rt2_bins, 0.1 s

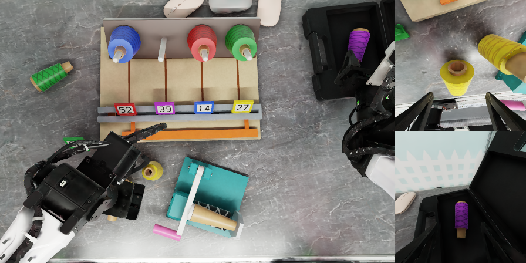R 506 -413 89, 92 -19 -34, -21 -98 0, 75. L 203 152 88, -13 2 -99, -20 -98 1, 91. Camera 278 -4 719, 10 -3 -99, 0 -100 3

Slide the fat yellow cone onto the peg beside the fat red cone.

0 128 129 128 128 128 128 47 129 128 125 127 126 128 0
